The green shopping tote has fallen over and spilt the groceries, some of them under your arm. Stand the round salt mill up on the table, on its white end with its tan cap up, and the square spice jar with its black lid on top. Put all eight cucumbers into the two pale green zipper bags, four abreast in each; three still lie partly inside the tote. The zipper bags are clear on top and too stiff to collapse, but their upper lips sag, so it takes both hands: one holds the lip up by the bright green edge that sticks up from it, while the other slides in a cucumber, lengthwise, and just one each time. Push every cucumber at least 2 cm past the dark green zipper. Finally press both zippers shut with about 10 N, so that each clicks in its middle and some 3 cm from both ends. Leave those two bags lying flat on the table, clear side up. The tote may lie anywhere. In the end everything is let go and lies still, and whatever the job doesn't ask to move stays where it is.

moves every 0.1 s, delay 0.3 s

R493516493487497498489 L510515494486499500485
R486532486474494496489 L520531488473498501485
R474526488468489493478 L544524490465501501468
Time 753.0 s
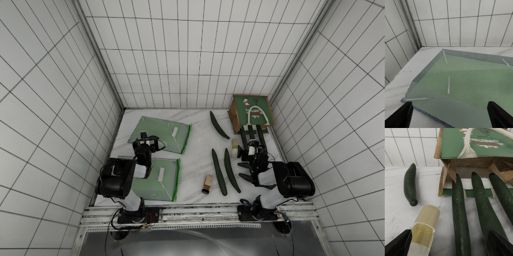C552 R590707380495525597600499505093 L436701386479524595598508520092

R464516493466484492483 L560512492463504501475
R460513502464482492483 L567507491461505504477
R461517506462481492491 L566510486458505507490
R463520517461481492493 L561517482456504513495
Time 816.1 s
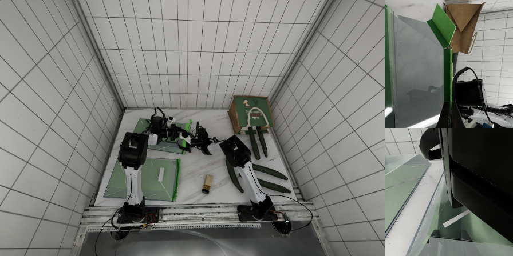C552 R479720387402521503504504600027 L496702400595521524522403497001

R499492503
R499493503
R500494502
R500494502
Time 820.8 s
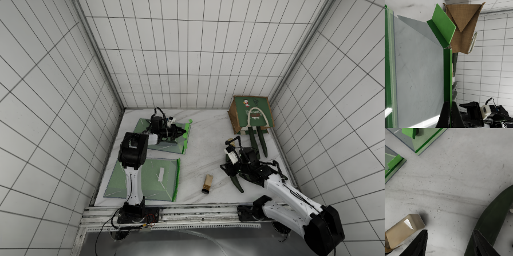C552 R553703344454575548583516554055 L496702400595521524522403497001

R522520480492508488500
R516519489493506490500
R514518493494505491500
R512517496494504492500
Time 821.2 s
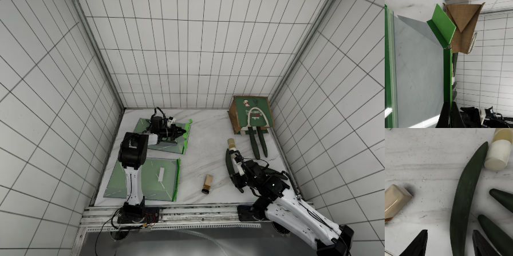C552 R564704331473581551592506540055 L496702400595521524522403497001

R511516496495503493500
R510516496495503493500
R509513496495502494500
R506508498497502495500
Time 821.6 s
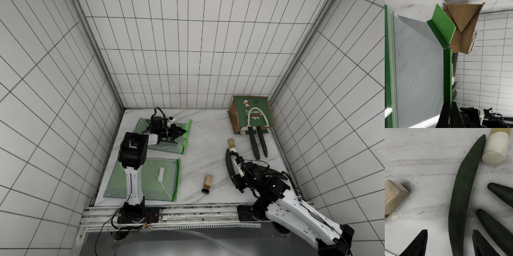C552 R565705329475583551593504538055 L496702400595521524522403497001

R503503499
hold
hold
hold
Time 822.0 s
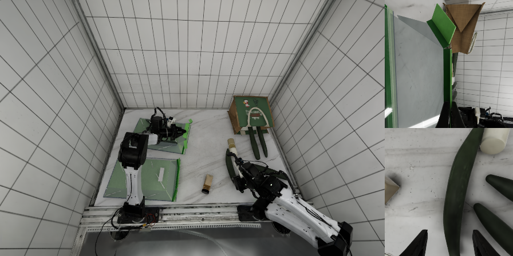C552 R567709328481586548594501535055 L496702400595521524522403497001

hold
hold
R496508509503502503500
R492517518506506506500
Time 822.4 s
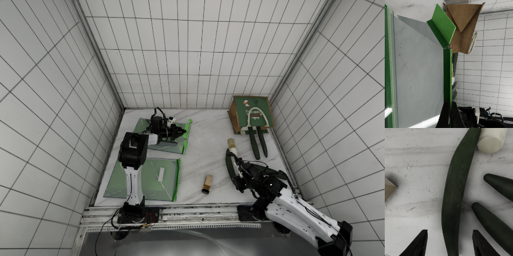C552 R568709329483586548594500535055 L496702400595521524522403497001

R492528517505505505500
R493530514504504504500
R495520511503502503500
R497512508503501503500
R497503507503501503500
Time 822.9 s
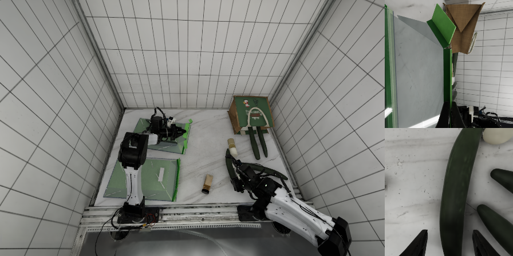C552 R568719329484587547595500532055 L496702400595521524522403497001

R498500504502500502500
R498498503
R498498504
R498498503
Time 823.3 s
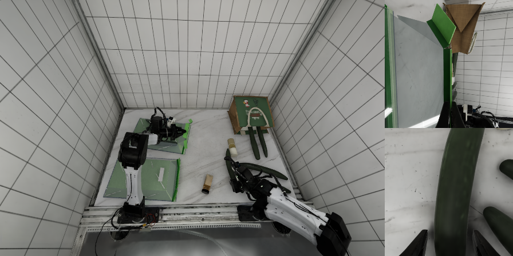C552 R568723330485587547595500531055 L496702400595521524522403497001

R498498503
R498498503501500501460
R498498503501500501460
R498498503501500501473
R498498503501500502476
R498498503501500502476
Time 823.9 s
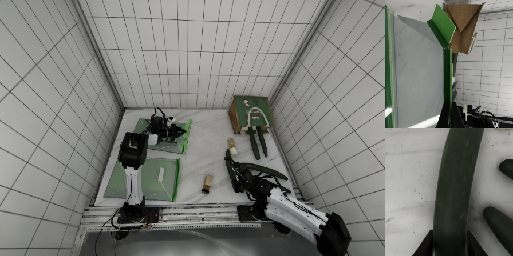C552 R568723330485587547595500531035 L496702400595521524522403497001

R498498503501500501476
R498498502
R498498502
R498498502
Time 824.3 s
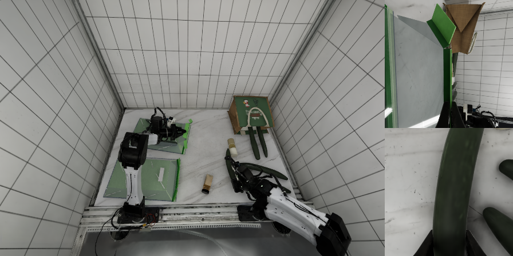C552 R568723330484587547595501530034 L496702400595521524522403497001

R498498502
R499498502
R499498502
R499498502
R499498502
R499498501
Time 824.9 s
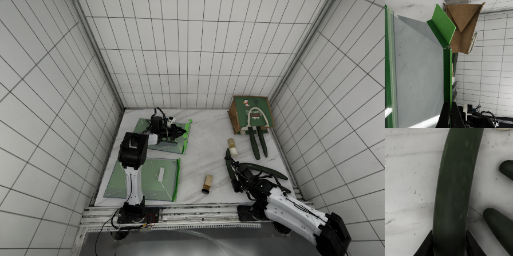C552 R568723330484587547595501530034 L496702400595521524522403497001

R500498501
R500498501
R500498501
hold
hold
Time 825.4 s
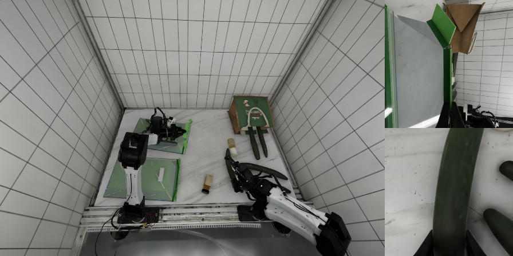C552 R568723330484587548595500531034 L496702400595521524522403497001

hold
R503489492496497498490
R505480483491494495490
R496454490494484497490
R485433503499476501490
R481439529505467504490
R480457549509461504490
R485486551505456500490
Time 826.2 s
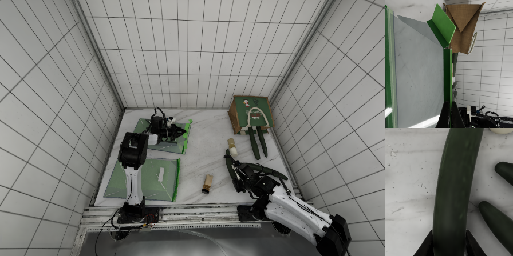C552 R568715329484589543593499537034 L496702400595521524522403497001

R483499547503451499490
R481497543503450501490
R481491543504451504490
R482490543503453506490
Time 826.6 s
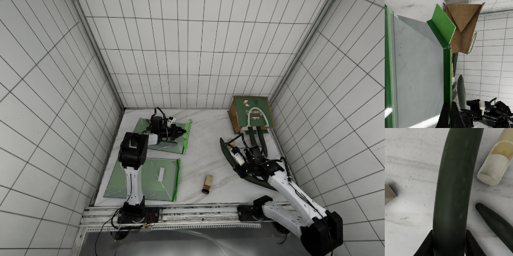C552 R568705343475590537581498559034 L496702400595521524522403497001

R484494540501454506490
R486498534497455505490
R487499529494456505490
R488501532492460503490
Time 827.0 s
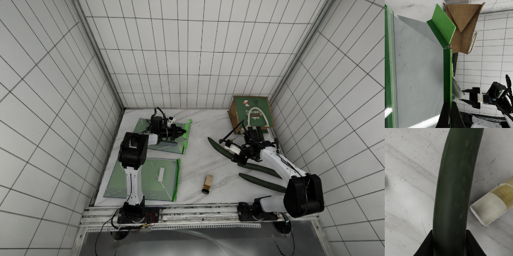C552 R566706359467592522551497586034 L496702400595521524522403497001

R490503535491464501490
R479505525492476502490
R471507512493487503490
R475504491492494504490
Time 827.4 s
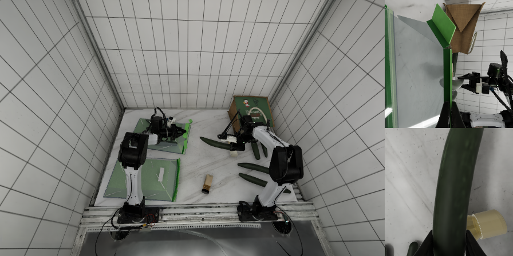C552 R565708379466594508514497599034 L496702400595521524522403497001

R480501482491496505490
R489499482491498506490
R493498484491500506490
R494498485491500506490
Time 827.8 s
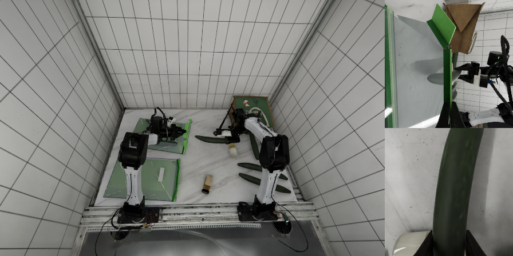C552 R560710389468595505499494600034 L496702400595521524522403497001

R494498485491500506490
R494498486492500506490
R494499489494500506490
R494499492496500505490
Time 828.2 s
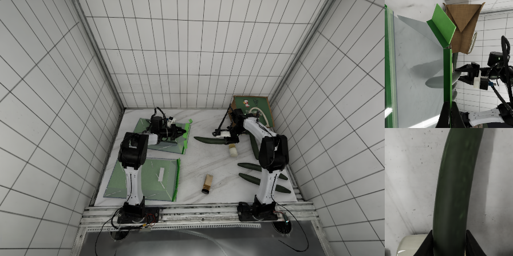C552 R559710388468595503498496600034 L496702400595521524522403497001

R495499495497500504490
R496500497
R498500499
hold
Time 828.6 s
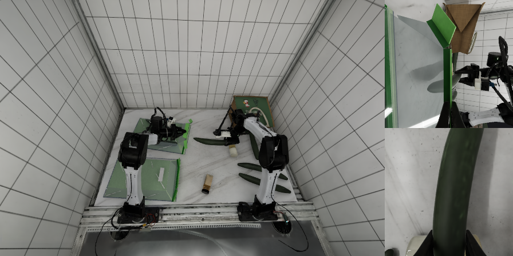C552 R558710385465594499499501600034 L496702400595521524522403497001

hold
hold
hold
R488501506501502501508
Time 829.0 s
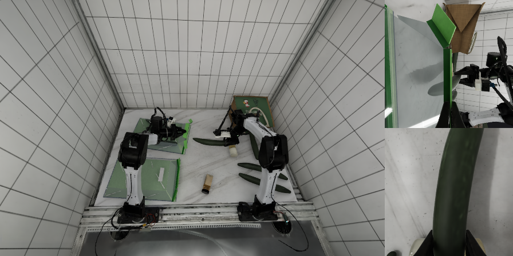C552 R557710384463593497499503600034 L496702400595521524522403497001

R477502510502505502500
R457504513502505505500
R440505515502503508500
R430504517503501513500
R429505518504501516500
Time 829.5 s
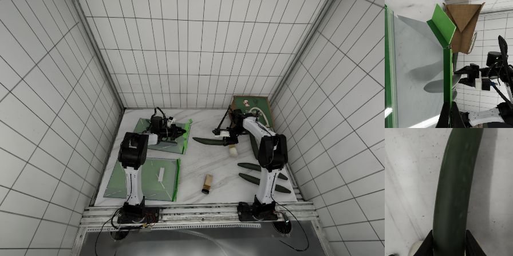C552 R555710386462593498501503600034 L496702400595521524522403497001

R432505519504501521500
R434504521505501524500
R434502523505501527500
R433499524506500529500
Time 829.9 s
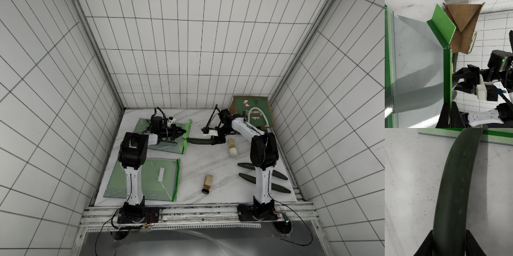C552 R535712388452588497500503600034 L496702400595521524522403497001

R434499522506500528500
R435500519506499527500
R448501514506499521500
R460500511505499516500
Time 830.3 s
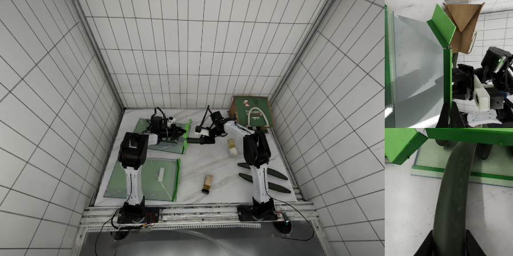C552 R517717392434575498501504600034 L496702400595521524522403497001

R477498508505499509500
R489497507505499505500
R493496506506500503500
R493495506506500503500
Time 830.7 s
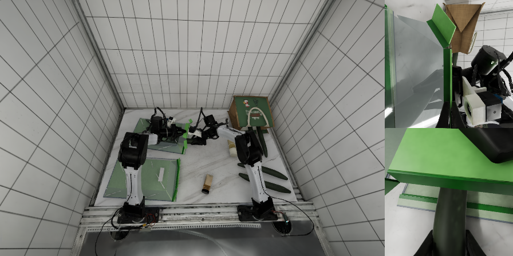C552 R504721394423564497500505600034 L496702400595521524522403497001

R493495506506500503500
R493495506506499503500
R492493510507500504514
R490490514509501505514
R498488518510507508508
R509488520510514509500
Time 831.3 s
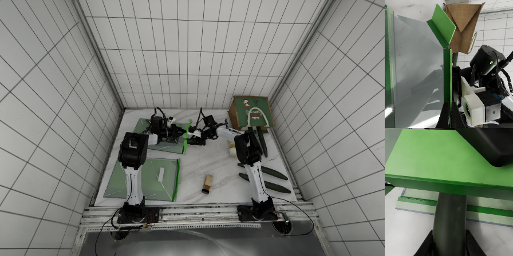C552 R503721394422563497500505600037 L496702400595521524522403497001

R527489517509521510500
R541481519510527512500
R550478519511529513500
R552480518510530512500
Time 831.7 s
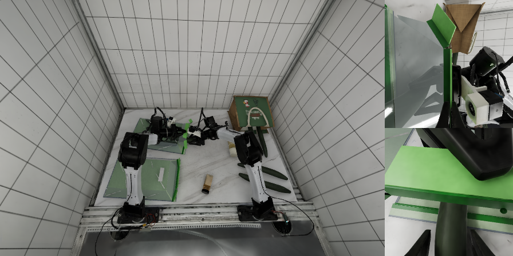C552 R503721395417556503504501600047 L496702400595521524522403497001

R542490511507523507500
R532498504504517503500
R518496506505512500500
R510493507505509499500
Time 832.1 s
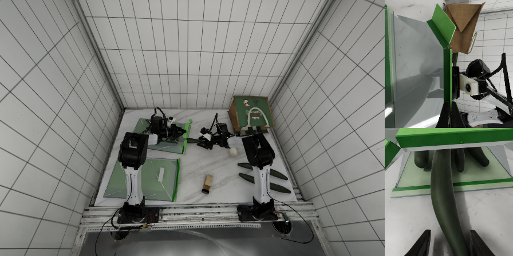C552 R518722394415547522527503596047 L496702400595521524522403497001

R506490510506507499500
R506491509506507498500
R506492508505507498500
R506493507505506497500
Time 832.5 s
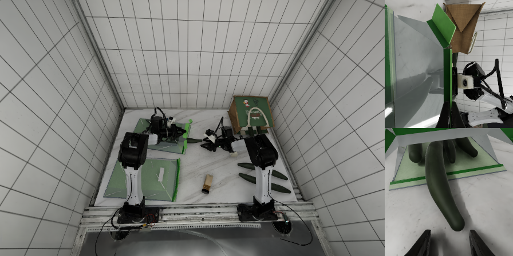C552 R523723394415545527533506594047 L496702400595521524522403497001

R506494507504506497500
R505498506503504498500
R503502503501503498500
R502504501
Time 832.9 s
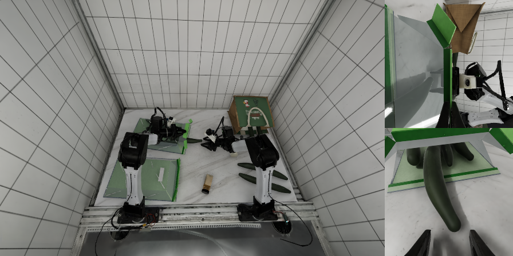C552 R524721395416544531536503593047 L496702400595521524522403497001

R501503500
R500502499
R500502499
R500502499
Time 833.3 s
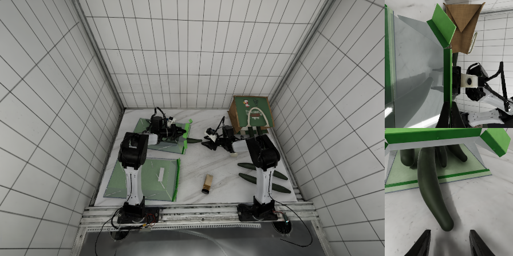C552 R525721396418545535539500592047 L497702400595521524522403497001

R500502499
R500502499
R499502499
R499502499
R499502499
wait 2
R494502501500502500500
R488502503500504499500
R483502502500503499493
R480502501501501500493
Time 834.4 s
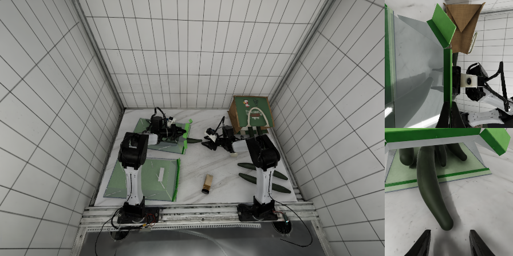C552 R525721396418545535539500592047 L497702400595521524522403497001

R486500503
R492500505502500501500
R496501505
R496501505
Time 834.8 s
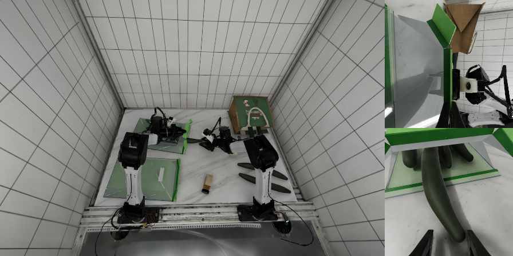C552 R520721394418547534539501592041 L497702400595521524522403497001

R497502504
R497502504
R496502504501500500471
R496502504501500500471
R497503503501500500485
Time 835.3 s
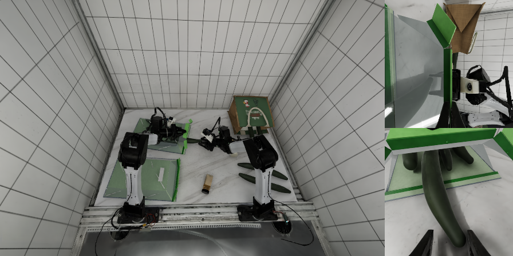C552 R519721394418546535540501592041 L497702400595521524522403497001

R499503504501501500489
R499502503501501500489
R500502503501501500489
R500501502
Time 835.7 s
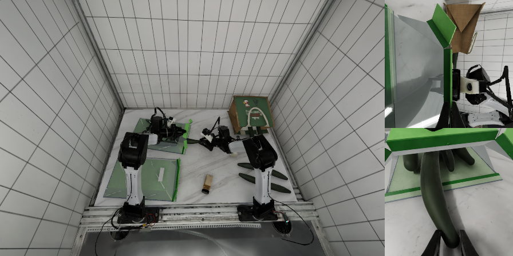C552 R519721395418546534539501592023 L497702400595521524522403497001

R501501502
hold
hold
R490493508503503504506
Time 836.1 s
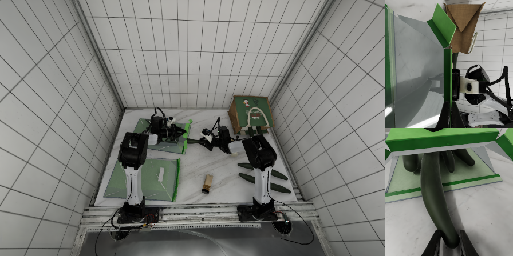C552 R518721395417545534538501592023 L497702400595521524522403497001

R480486515505506508500
R462481518507506513500
R451476519509505517500
R445475517509503518500
